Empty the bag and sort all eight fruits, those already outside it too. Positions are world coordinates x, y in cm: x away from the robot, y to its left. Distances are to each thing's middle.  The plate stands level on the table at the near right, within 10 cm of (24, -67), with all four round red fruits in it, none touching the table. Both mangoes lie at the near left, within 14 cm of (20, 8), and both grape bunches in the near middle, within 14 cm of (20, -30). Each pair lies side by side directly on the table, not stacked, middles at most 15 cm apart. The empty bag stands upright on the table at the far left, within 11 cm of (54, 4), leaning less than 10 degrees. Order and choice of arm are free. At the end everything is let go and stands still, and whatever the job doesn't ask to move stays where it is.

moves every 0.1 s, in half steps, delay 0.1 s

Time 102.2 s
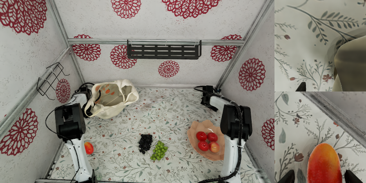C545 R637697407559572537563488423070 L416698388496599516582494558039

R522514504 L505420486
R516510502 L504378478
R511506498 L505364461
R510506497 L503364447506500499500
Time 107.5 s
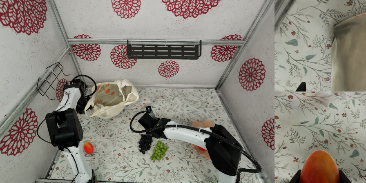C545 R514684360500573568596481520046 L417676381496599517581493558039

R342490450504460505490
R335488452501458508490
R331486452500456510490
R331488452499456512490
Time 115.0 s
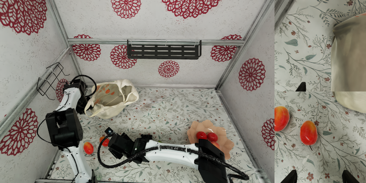C545 R468676328453571552566490574063 L417676381496599516581493558039

done
